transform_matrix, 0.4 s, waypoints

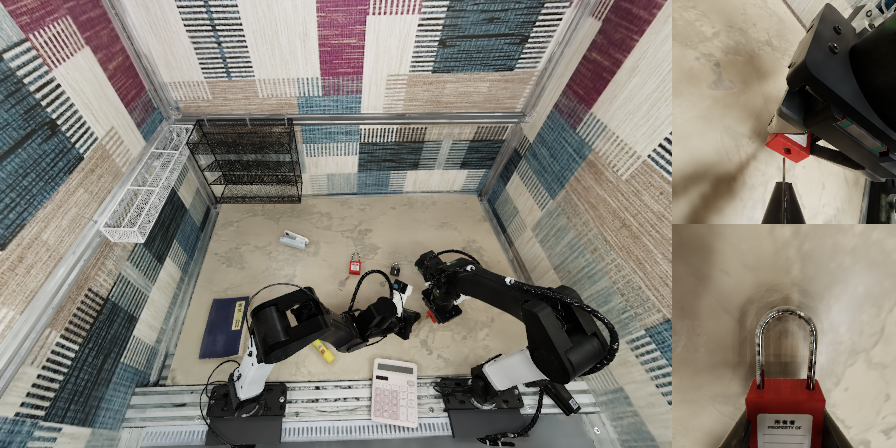R 208 -238 42, 1 -13 -99, -93 -38 4, 39. L 192 -165 68, 30 -86 -40, -64 -50 59, 1. Camera -118 64 884, 63 0 -77, -3 -100 -2
right matrix: 0.379 -0.926 0.005 0.208 -0.918 -0.376 -0.129 -0.238 0.121 0.044 -0.992 0.042; gripper: 0.039
left matrix: 0.706 -0.640 0.303 0.192 -0.079 -0.496 -0.865 -0.165 0.703 0.587 -0.401 0.068; gripper: 0.001

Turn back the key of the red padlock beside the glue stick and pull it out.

right matrix: 0.369 -0.927 0.070 0.217 -0.909 -0.375 -0.184 -0.242 0.197 0.004 -0.980 0.022; gripper: 0.025
left matrix: 0.518 -0.780 0.352 0.194 -0.145 -0.486 -0.862 -0.175 0.843 0.395 -0.364 0.036; gripper: 0.000
